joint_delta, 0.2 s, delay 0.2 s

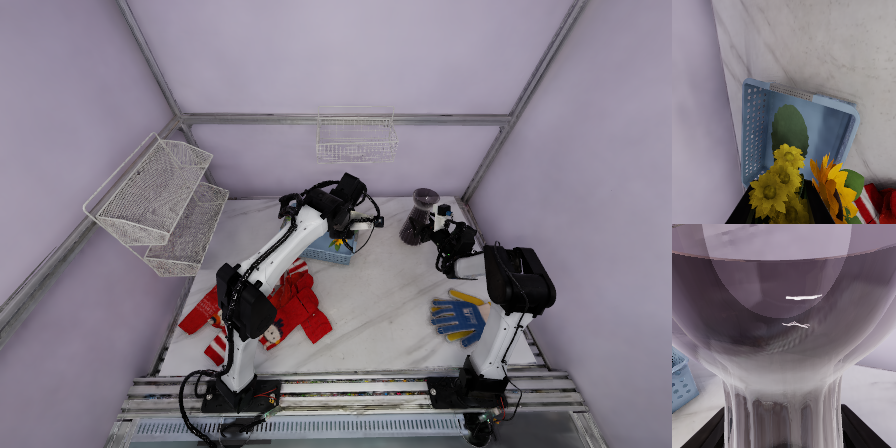R joints -6 117 51 63 -29 3, 521 -268 130, 91 40 -6, 40 -91 -7, 71. L joints -38 117 122 -63 -9 62, 415 15 217, 50 -19 -85, -85 7 -52, 28. Camera -55 57 795, 63 -1 -77, -2 -100 1

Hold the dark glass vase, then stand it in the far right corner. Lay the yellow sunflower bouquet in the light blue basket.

R496505526544503494489 L500514487498487503490
